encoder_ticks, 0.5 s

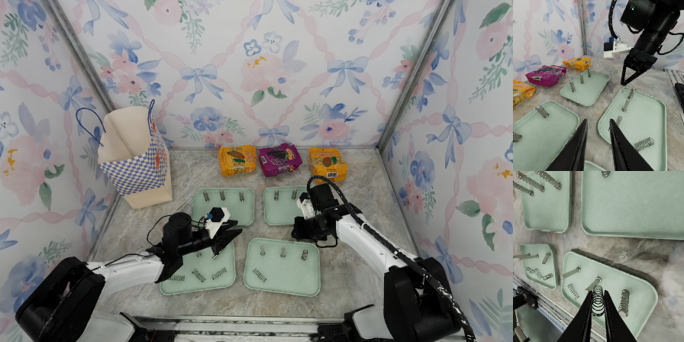R joints 15 80 52 -40 -20 16, 278 -169 100, 23 43 -87, 9 -90 -42, 16. L joints -33 84 29 38 30 8, 284 21 151, 42 -87 -25, -90 -44 2, 30. Camera -103 -56 878, 64 1 -76, -3 -100 -3
2219,2959,2636,1591,1818,2235,16,1675,3001,2381,2478,2389,2144,30

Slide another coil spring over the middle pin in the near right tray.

2225,2948,2620,1592,1814,2238,0,1675,3001,2381,2478,2389,2143,31
